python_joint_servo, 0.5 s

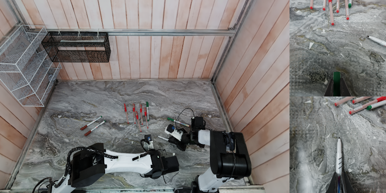R joints -5 91 32 -13 -42 -65, 272 -213 14, 28 66 -70, 92 -40 0, 9. L joints -79 127 93 -56 -43 -86, 193 -80 42, 67 14 -73, 14 -99 -6, 11. Camera -129 -61 878, 64 -1 -77, -2 -100 0
right.servo_j([-0.092, 1.594, 0.558, -0.225, -0.738, -1.130])
right.gripper.move(0.009)
left.servo_j([-1.373, 2.220, 1.619, -0.980, -0.754, -1.502])
left.gripper.move(0.011)

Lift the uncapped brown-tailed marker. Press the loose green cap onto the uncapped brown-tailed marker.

right.servo_j([-0.088, 1.588, 0.560, -0.239, -0.721, -1.121])
right.gripper.move(0.000)
left.servo_j([-1.321, 1.924, 1.218, -0.448, -0.852, -0.861])
left.gripper.move(0.000)
